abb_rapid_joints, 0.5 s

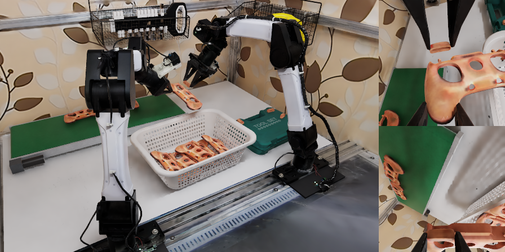R joints 12 113 109 -64 -29 88, 419 -120 204, 20 55 -81, -89 -24 -39, 30. L joints -30 109 93 -29 30 52, 406 -22 206, 28 -74 -61, -94 -8 -34, 29. Camera -474 383 634, 74 -42 -52, -49 -87 -1
T_ROB_R: MoveAbsJ [12.5,113.2,108.7,-64.5,-29.0,87.5], vmax, fine, tool0;
T_ROB_R: g_MoveTo 30.1;
T_ROB_L: MoveAbsJ [-30.4,109.3,92.7,-29.3,30.4,51.9], vmax, fine, tool0;
T_ROB_L: g_MoveTo 28.7;

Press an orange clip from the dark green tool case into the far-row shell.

T_ROB_R: MoveAbsJ [12.5,112.8,108.4,-63.6,-29.6,87.9], vmax, fine, tool0;
T_ROB_R: g_MoveTo 0.0;
T_ROB_L: MoveAbsJ [-30.4,108.8,92.6,-29.0,30.4,51.8], vmax, fine, tool0;
T_ROB_L: g_MoveTo 0.0;
